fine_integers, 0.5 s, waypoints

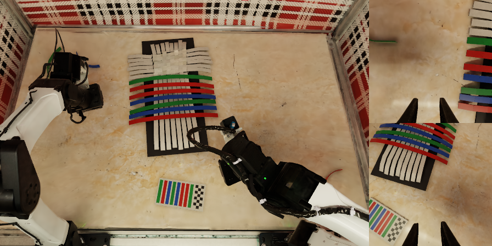R 217 -112 160, 57 23 -79, 39 -92 1, 31. L 413 273 76, 37 -12 -92, 16 -97 19, 26. Camera -2 8 859, 40 -1 -92, -1 -100 1
21734,-11158,16013,-28046,-5757,-9684,3055,41256,27339,7630,29169,2966,5499,2614

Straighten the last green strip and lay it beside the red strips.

21821,-11026,16348,-27924,-5697,-9893,3082,42535,30451,6979,28840,10414,3594,2600
